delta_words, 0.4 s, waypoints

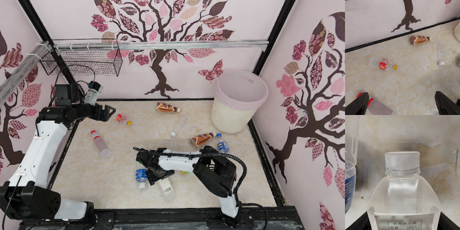R -66 855 302, -3 100 9, 89 -1 45, 75. L -310 566 506, 32 64 70, 92 -5 -38, 89. Camera 887, 0 77 63, 100 1 0

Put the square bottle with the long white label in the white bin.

R left 1 down 3 away 2 tipleft 1 open 1 L right 0 open 1
